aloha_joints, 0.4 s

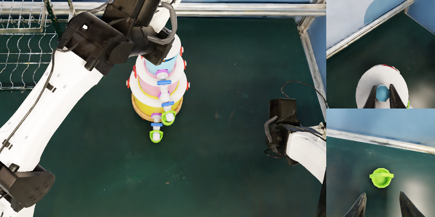R joints -4 90 38 -22 42 65, 262 -441 50, 15 -69 -71, -97 -23 1, 51. L joints -39 121 139 -62 0 2, 425 -34 326, 58 -45 -68, -64 -77 -3, 19. Camera -4 4 866, 43 -6 -90, -3 -100 5
[-0.674, 2.106, 2.433, -1.077, -0.005, 0.029, 0.20, -0.076, 1.566, 0.663, -0.380, 0.737, 1.128, 0.54]

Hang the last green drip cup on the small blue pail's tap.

[-0.672, 2.036, 2.256, -0.945, 0.001, 0.038, 0.07, -0.139, 1.630, 0.648, -0.247, 0.713, 1.050, 0.55]
